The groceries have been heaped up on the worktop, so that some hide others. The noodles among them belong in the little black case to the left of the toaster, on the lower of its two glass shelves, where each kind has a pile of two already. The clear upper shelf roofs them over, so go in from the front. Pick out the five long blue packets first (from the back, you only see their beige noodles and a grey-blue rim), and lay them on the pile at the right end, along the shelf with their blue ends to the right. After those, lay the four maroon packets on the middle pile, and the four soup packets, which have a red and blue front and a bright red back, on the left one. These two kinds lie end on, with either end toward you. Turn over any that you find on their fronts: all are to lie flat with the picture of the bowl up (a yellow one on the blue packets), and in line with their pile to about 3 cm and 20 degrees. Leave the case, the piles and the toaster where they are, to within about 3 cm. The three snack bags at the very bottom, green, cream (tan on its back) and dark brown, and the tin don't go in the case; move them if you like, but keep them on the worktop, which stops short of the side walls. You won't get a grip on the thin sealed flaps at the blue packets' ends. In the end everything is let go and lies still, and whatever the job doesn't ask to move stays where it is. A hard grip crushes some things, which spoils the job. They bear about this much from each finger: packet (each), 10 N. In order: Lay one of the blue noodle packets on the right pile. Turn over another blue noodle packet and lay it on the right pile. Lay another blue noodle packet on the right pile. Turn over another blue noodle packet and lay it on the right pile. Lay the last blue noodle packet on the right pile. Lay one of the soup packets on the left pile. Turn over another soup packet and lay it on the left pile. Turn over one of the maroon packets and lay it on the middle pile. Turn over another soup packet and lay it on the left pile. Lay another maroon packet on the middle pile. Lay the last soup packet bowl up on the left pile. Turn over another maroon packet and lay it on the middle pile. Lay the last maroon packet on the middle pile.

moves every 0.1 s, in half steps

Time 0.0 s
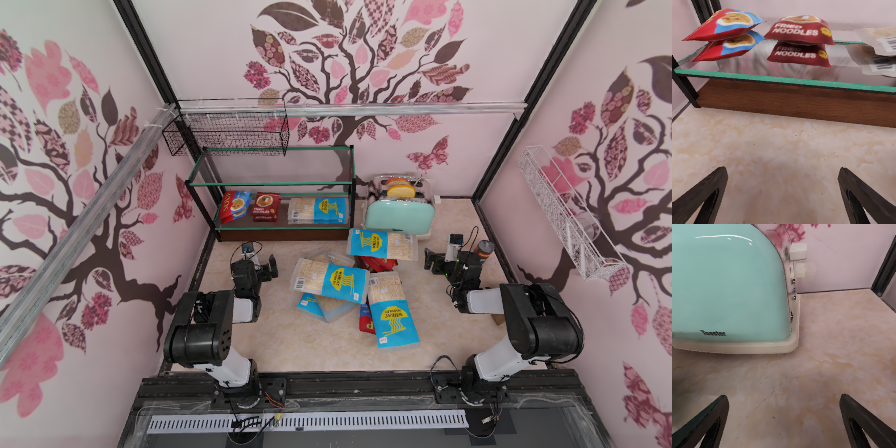C550 R585699388493537593600509504092 L428701381489537592599498513092

R490482487494484503500 L512482489494516497500
R481466474489468505500 L523464478489532494500
R474436461491456505500 L529434467493546493500
R467418457494446506500 L536416465496554493500
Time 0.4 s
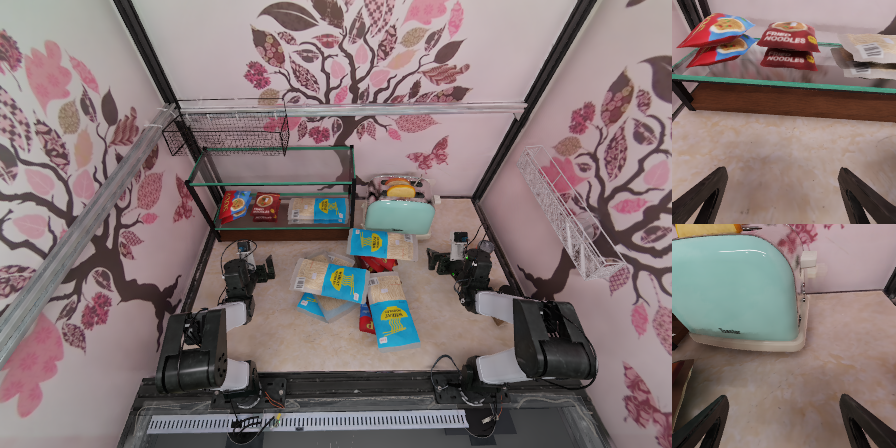C550 R585692384482539590598511515092 L429695377500539592600495502092

R460422447496440504500 L543418461496560496500
R459432437494436503500 L549424456496564496500
R458440430494436503500 L549428450497566497500
R458438427497436503500 L551428446499568496500
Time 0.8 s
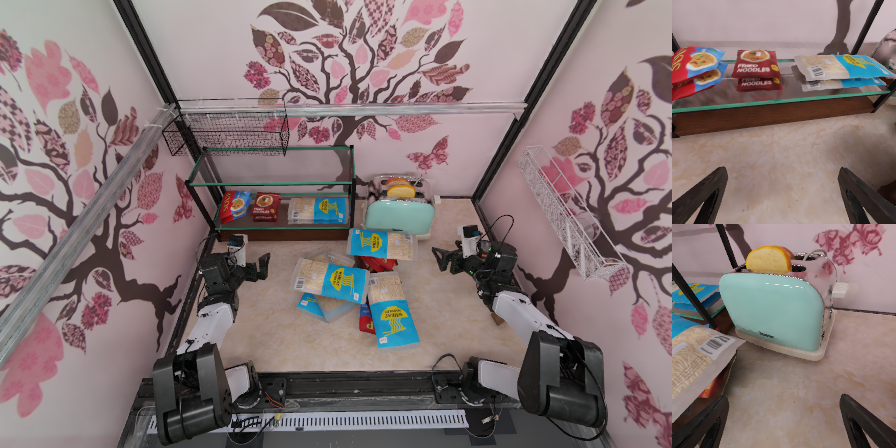C550 R583678378460537584591511539092 L432681372524538589597493477092

R455438424500438503500 L551432446500568494500
R457440420501438504500 L551436443502566493500
R458444418501440504500 L549438442503564494500
R461448421501442504500 L547436442506562494500
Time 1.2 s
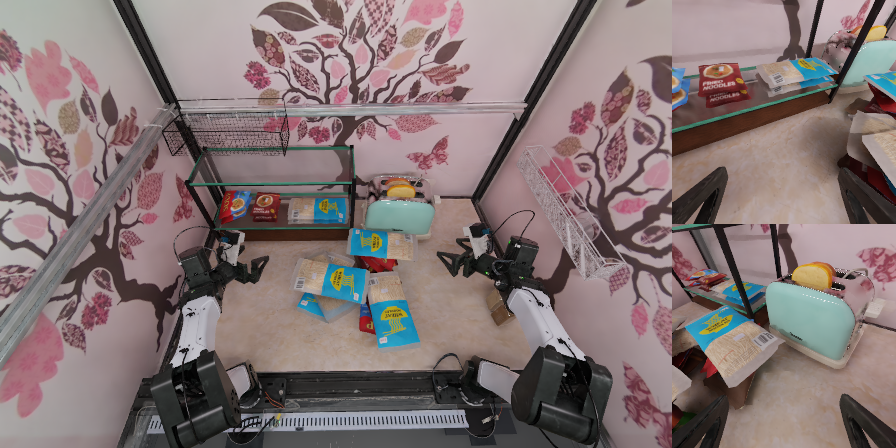C550 R580668369440536572579510561092 L435672366548537580587491451092

R461450419504442504500 L547434442507560496500
R461452416507442504500 L544440442507560496500
R465460426510448499500 L539450446510556502500
R468466434513454496500 L532454453515552505500
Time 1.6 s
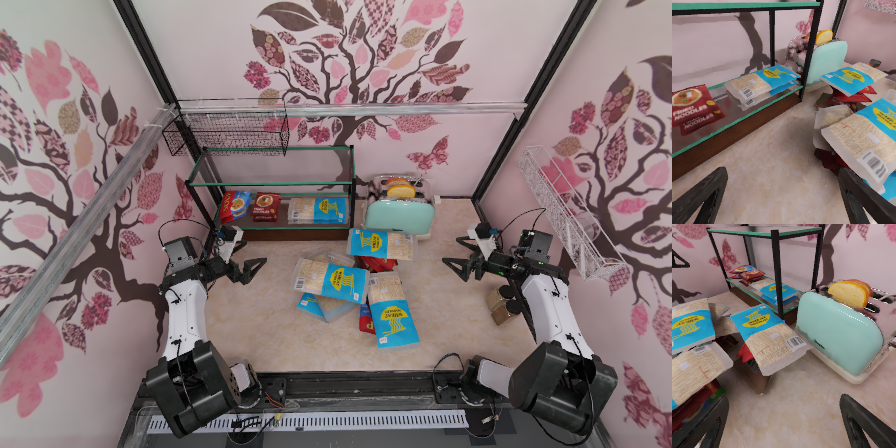C550 R577661361426535557562503578092 L439663361566536566572496431092

R473478448510466499500 L529468461513536502500
R480486461506478503500 L523478469510524499500
R485492473501488507500 L519486476504514496500
R489490480500492508500 L513484485504508496500
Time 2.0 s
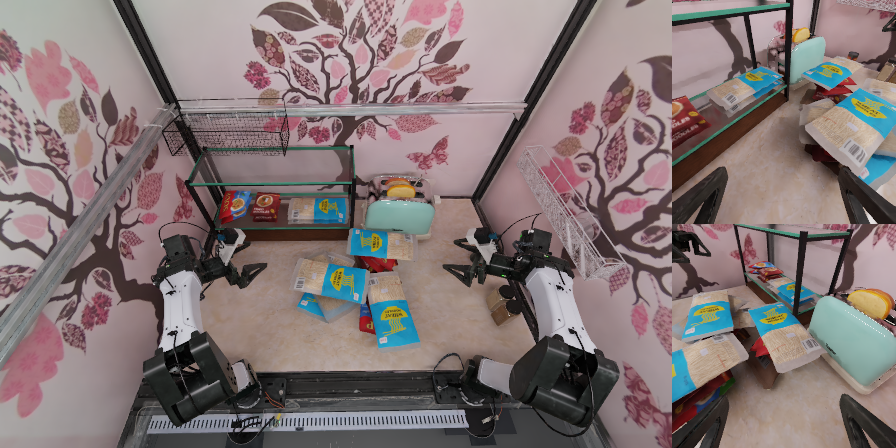C550 R575660357422536551554498584092 L441662357572536560564499423092

R492488486500494508500 L507480490506506494500
R492486489498496510500 L507480493506506494500
R495488491498498510500 L504482496504504496500
R496490496498498507500 L503488497
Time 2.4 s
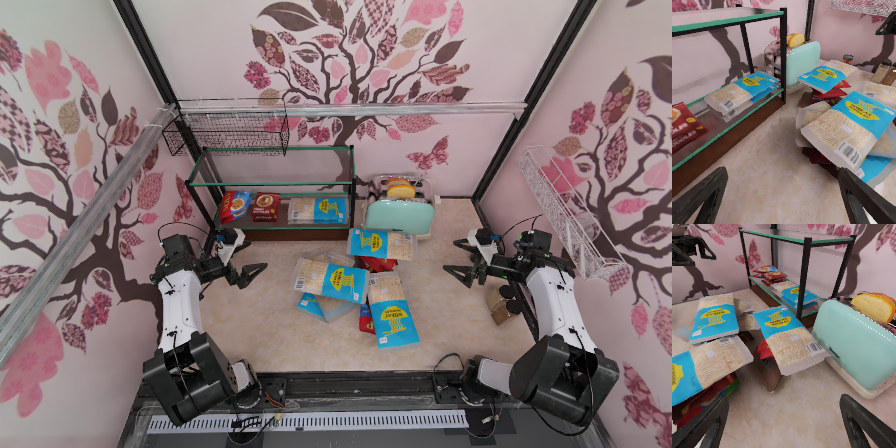C550 R575659356420534549552499585092 L442660356574534559562500422092

R499494499 L501496499
hold
hold
hold
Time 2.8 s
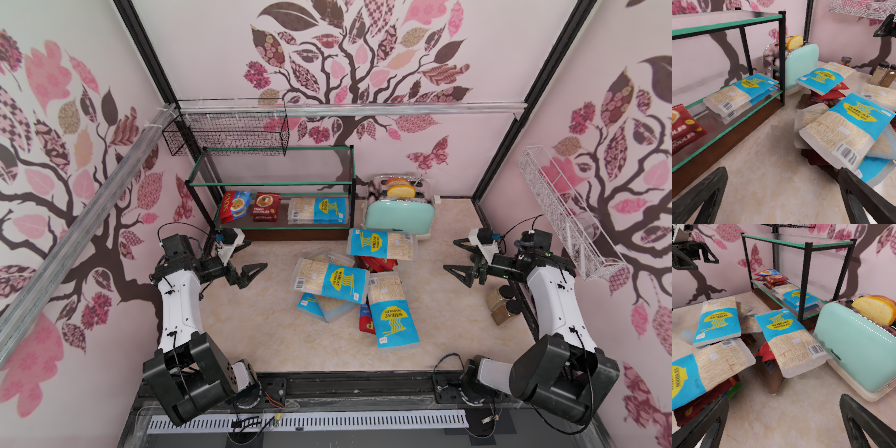C550 R575658356419532549552500586092 L442659356574533558562500421092

hold
L506500492511490506463
L516498482524482513463
L531502460525468512480
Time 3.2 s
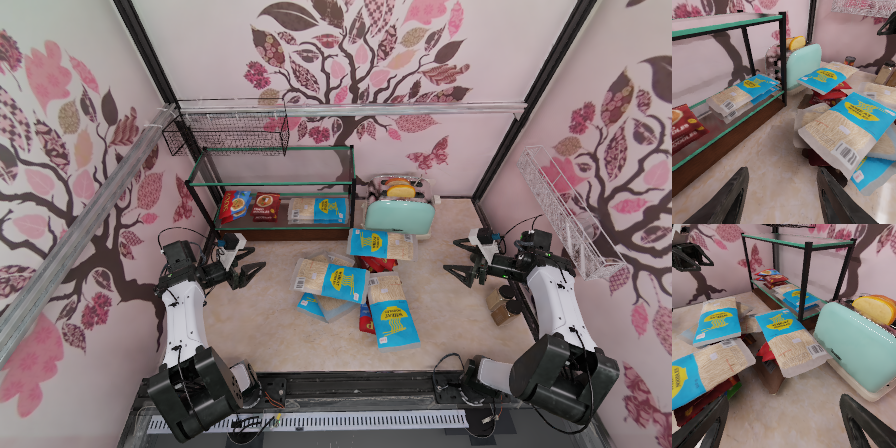C550 R575658356419532549552500586092 L444660353571531563565505424056

L536500451525458509500
L523498472517464503500
L517510481503468492500
L519524485489472483500
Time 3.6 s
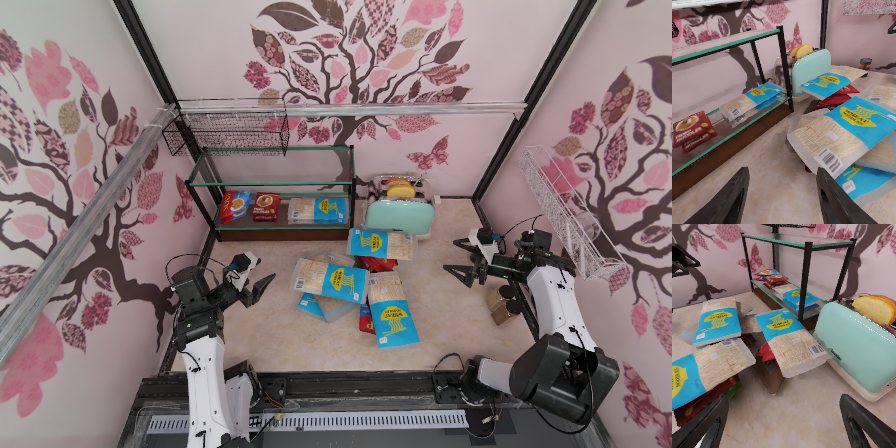C550 R575658356419532549552500586092 L450659345562525574573516434056

L532548470478474477500
L522534476482480481500
L502516496461470454500
L488514511437460422500
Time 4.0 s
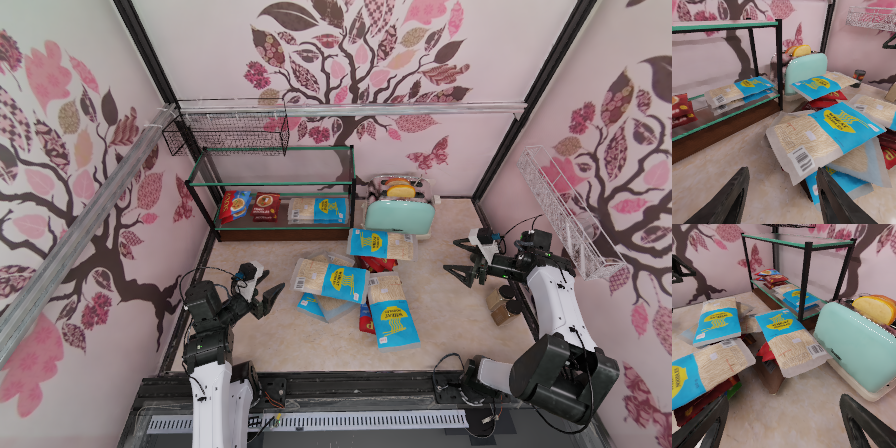C550 R575658356419532549552500586092 L456663339560525576579494439056

L487518512416454398500
L488516511409452385500
L491512508405452378500
L491512508404450376500
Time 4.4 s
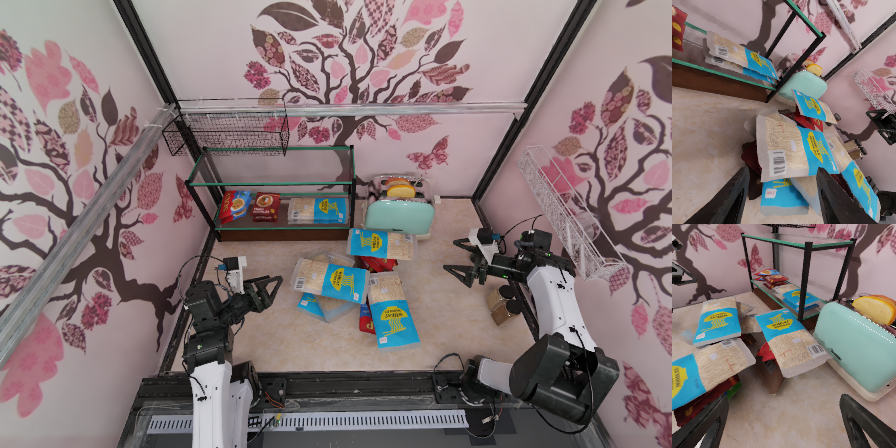C550 R575658356419532549552500586092 L456663340559525577567432471056

L491512508404450373500
L491512508402450372500
L493516501436446407500
L494522497467442446500
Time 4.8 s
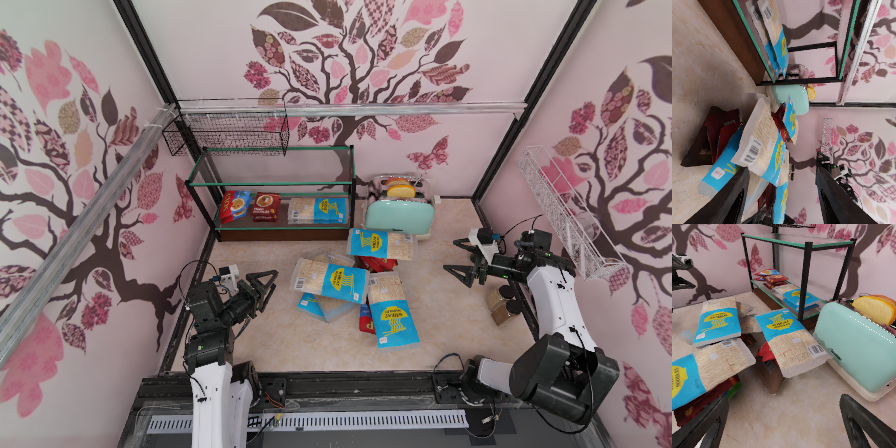C550 R575658356419532549552500586092 L455664340557526578525404514056

L502524493488448473500
L497516497499452484500
L490518510499448487500
L487520512502444490500
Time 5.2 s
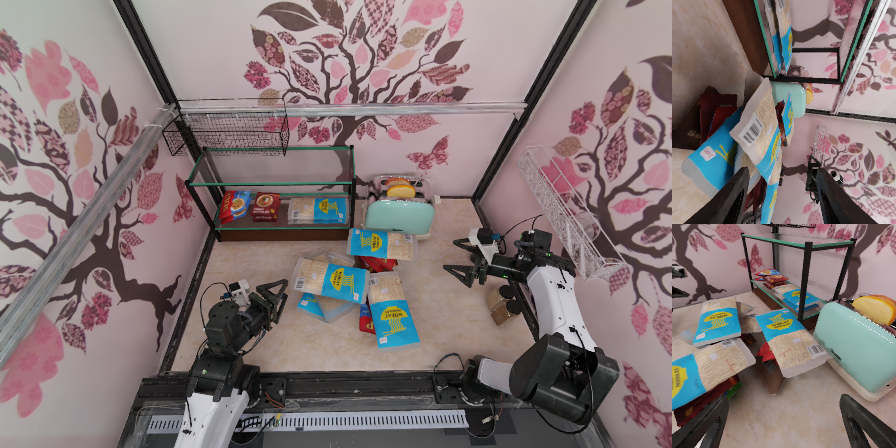C550 R575658356419532549552500586092 L464668334552525582513403521055

L491512511506448492500
L486506514507450490500
L478498521510452490500
L474492522512456489500
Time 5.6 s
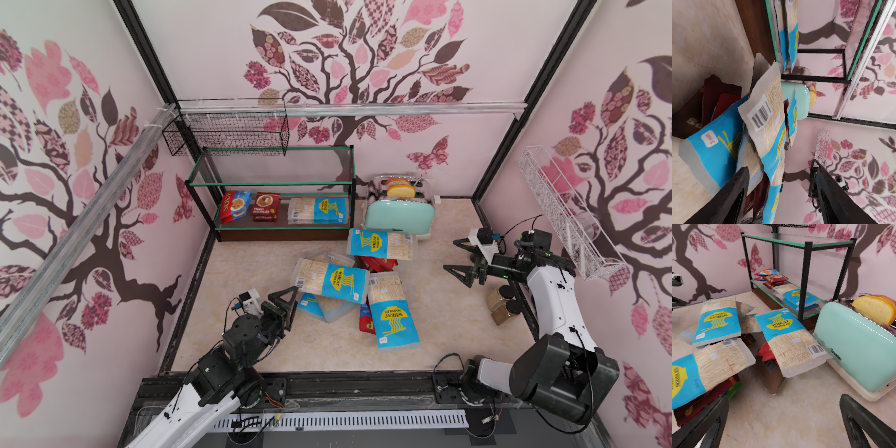C550 R575658356419532549552500586092 L469671332547525585512403522055

L480492519510466490500
L485496517507474490500
L491498511506482492500
L497500508504488493500
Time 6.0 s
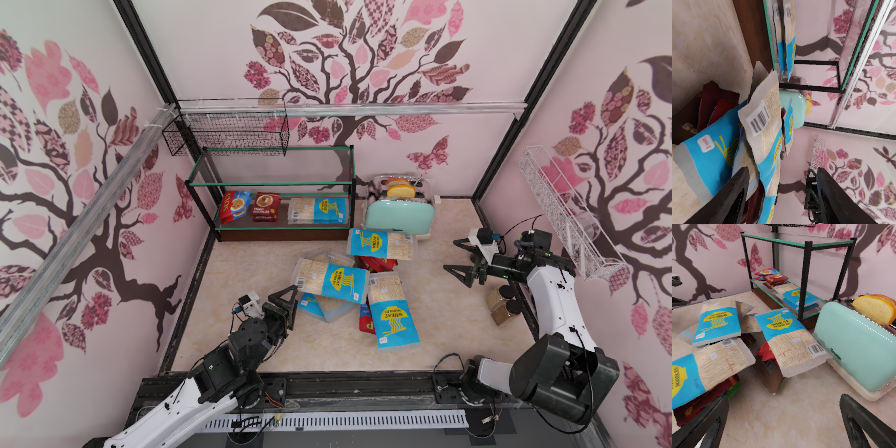C550 R575658356419533549552500586092 L469671332540523589508403521055

L501500504504490493500
L504502504504492493500
L504504504503492494500
L498502507503490494500
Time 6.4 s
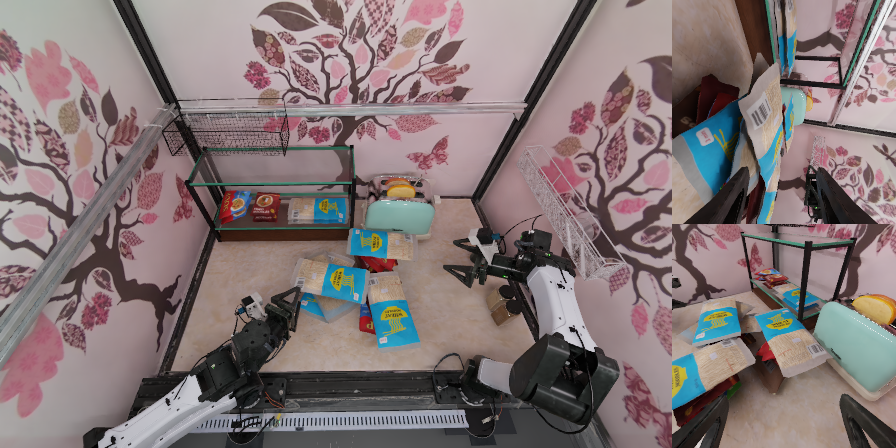C550 R575658356419533549552500586092 L471671331542523588507403522055

L494498508504490496500
L491498508506490494500
L491496508506490494500
L491496508506490494500
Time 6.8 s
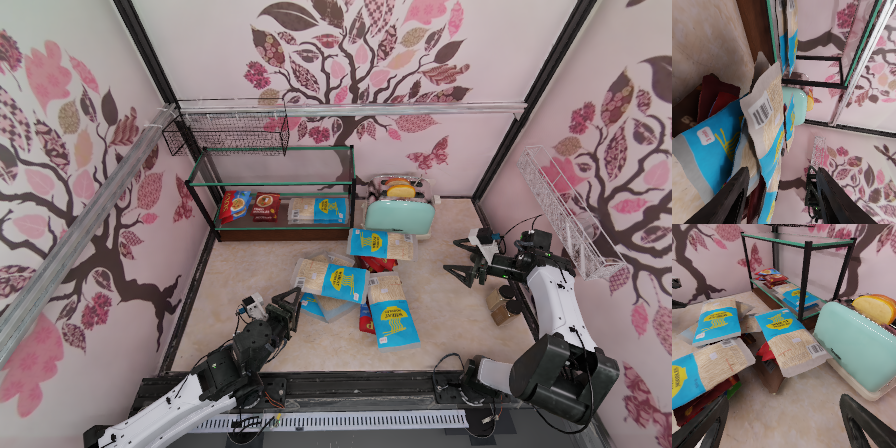C550 R575658356419533549552500586092 L471671332541523588507403522055

L491496508506490494500
L493496507504492496500
L494494506504494496500
L497494503
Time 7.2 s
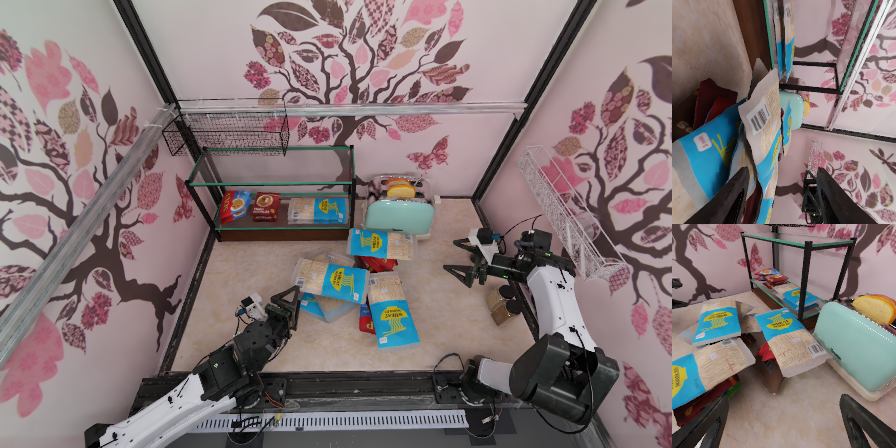C550 R575658356419533549552500586092 L470671333538520590505402520055

hold
hold
hold
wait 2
L499524499501498499500
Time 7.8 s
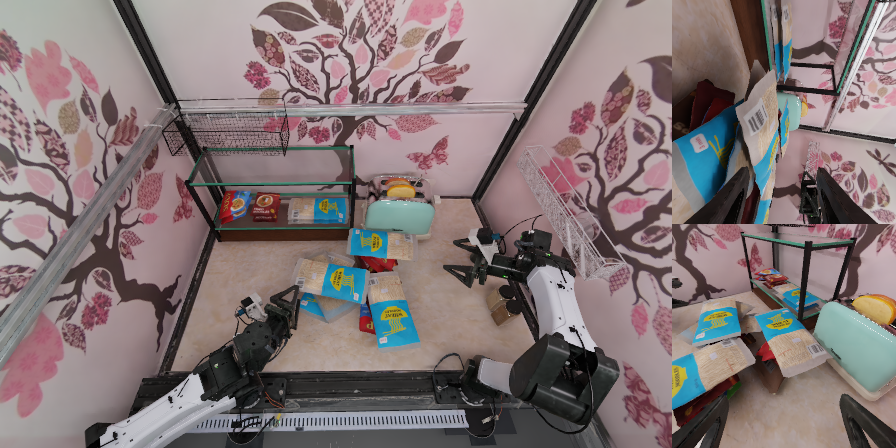C550 R575658356419533549552500586092 L470671333538519591503402519055

L497544500506494494500
L506558503503498494500
L513552507502500496500
L515518516503504494500
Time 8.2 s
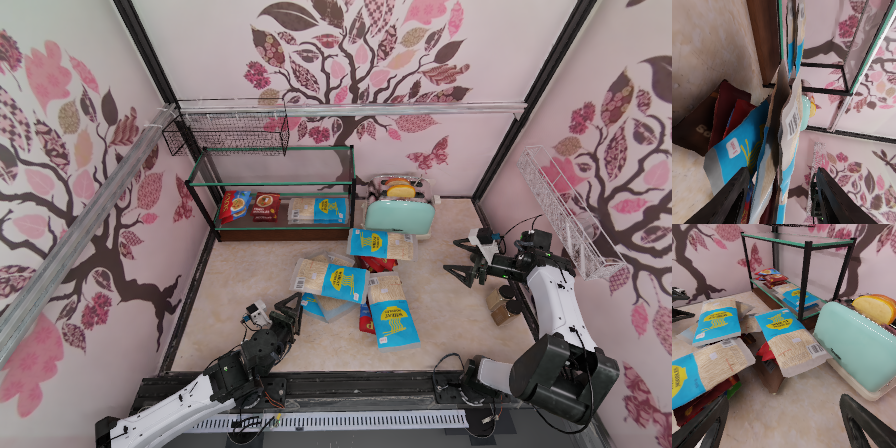C550 R575658356419533549552500586092 L471681333538519590503402519055

L521496522504506493500
L518482527503506494500
L519480529504508496500
L516480529506508497500
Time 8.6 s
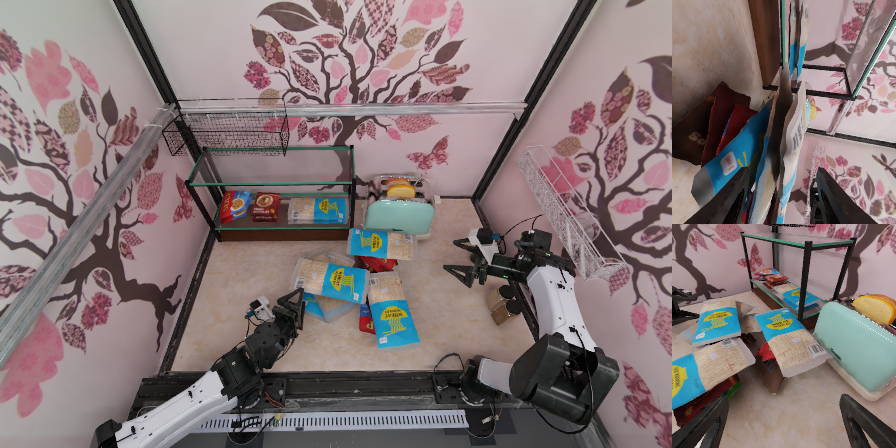C550 R575658356419533549552500586092 L472682337537519591501402520055

L518474530509508497500
L516476529507508499500
L516478526507506499500
L514476523507506499500
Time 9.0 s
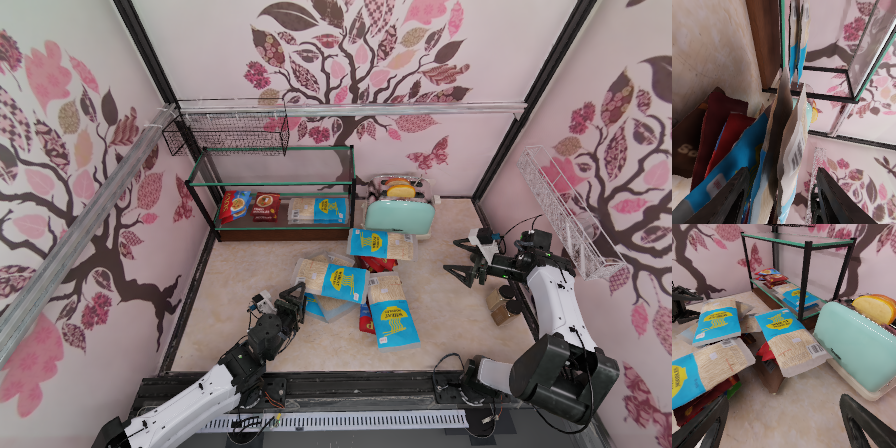C550 R575658356419533549552500586092 L473683341537520591502402521055

L511478517507504499500
L505480517506502500500
L504484516504502502500
L501490518503500503500
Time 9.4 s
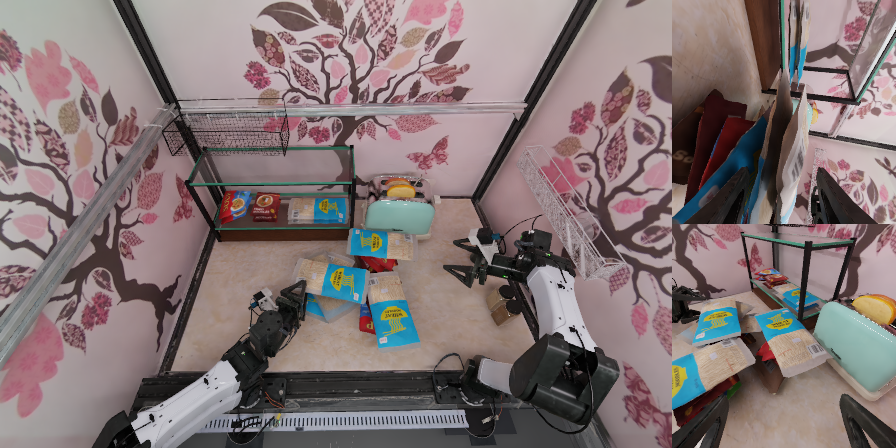C550 R575658356419533549552500586092 L473683343537520591502402521055

L503488514
L504484510
L506482506
L504482507
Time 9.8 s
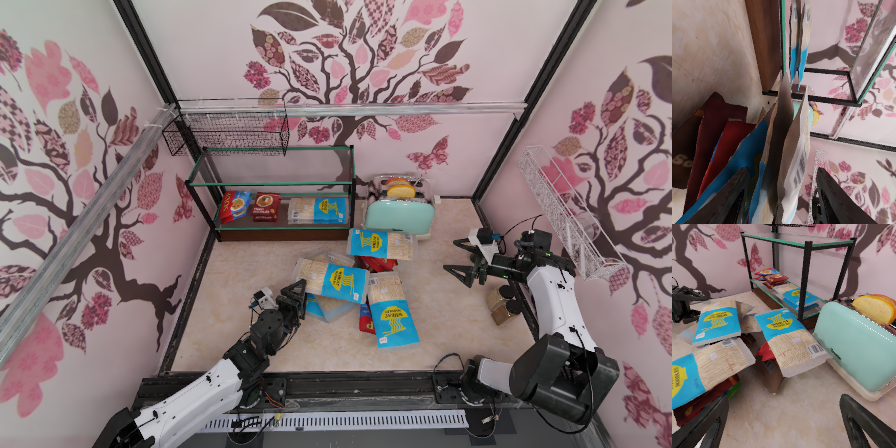C550 R575658356419533549552500586092 L473684344537520591503402521055

L504484507
L504484507
L504484504
L504484504
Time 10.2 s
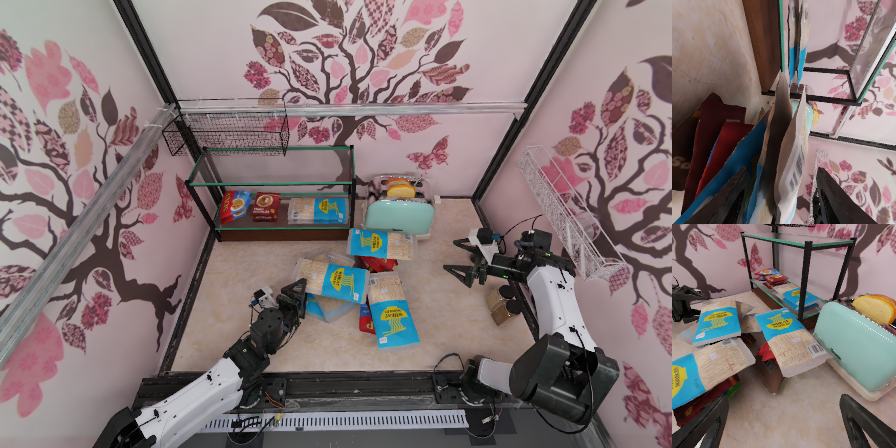C550 R575658356419533549552500586092 L473683345537520591503402520055

L503488503
L501494501
hold
hold
